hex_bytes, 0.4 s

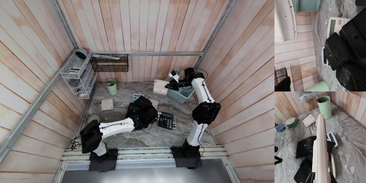R 238 603 550, -87 46 18, 32 25 91, 16. L 88 697 395, 24 49 84, -9 87 -48, 86. Camera 893, 0 78 63, 100 0 0

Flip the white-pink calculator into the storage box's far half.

752C6E51F46E6AF2CFFFF8037FE7F97F9801807000
